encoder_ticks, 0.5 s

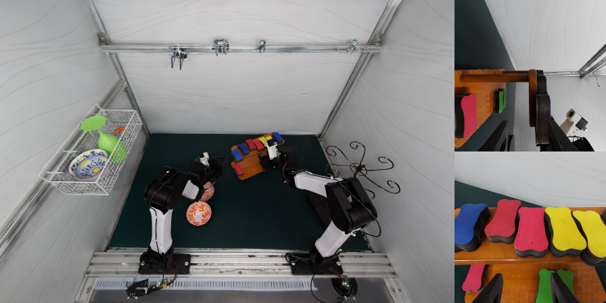R joints 18 97 52 22 -7 -3, 460 -136 154, 83 40 -40, 43 -90 -1, 47. L joints -22 116 43 71 21 -87, 437 63 137, 73 -68 -2, -1 -5 100, 40. Camera -150 53 875, 66 0 -75, 0 -100 0
2254,3155,2637,2299,1964,2014,47,1802,3368,2539,2859,2288,1056,40

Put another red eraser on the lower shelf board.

2254,3156,2659,2291,1964,2019,48,1802,3368,2539,2859,2288,1056,40
